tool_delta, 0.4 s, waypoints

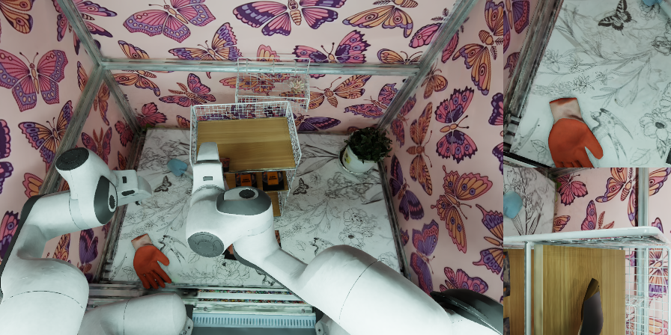R -97 675 375, -6 50 87, -3 -87 49, 5. L -386 815 319, 0 100 0, 95 0 31, 78. Camera 1133, 1 87 49, 100 -1 0

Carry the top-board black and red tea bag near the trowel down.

R504513497501501499495 L500500500501500501500
